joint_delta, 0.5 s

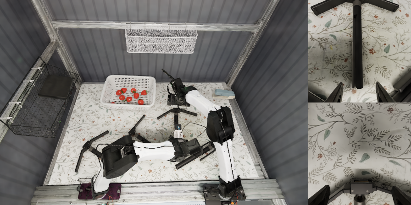R joints 24 131 112 -46 12 25, 507 -110 81, 43 -2 -90, -5 -100 0, 91. L joints -72 114 79 -31 -33 -64, 230 -90 79, 62 -14 -77, -6 -99 13, 49. Camera -122 60 912, 60 -2 -80, 0 -100 2

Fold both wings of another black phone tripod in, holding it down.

R503507504510509495501 L501500500505493499501
